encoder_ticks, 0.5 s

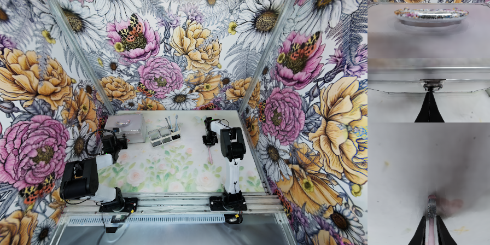R joints 9 123 86 -56 -1 7, 377 -245 13, -5 0 -100, 3 -100 0, 18. L joints 12 84 29 24 7 4, 384 359 99, 85 4 -52, 5 -100 1, 0. Camera -149 -51 902, 65 -1 -76, -1 -100 0
2149,3442,3021,1415,2037,2123,18,2180,3008,2378,2319,2129,2098,0

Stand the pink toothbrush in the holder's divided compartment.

2148,3444,3021,1408,2037,2125,18,2185,2865,2317,2247,2132,2099,0
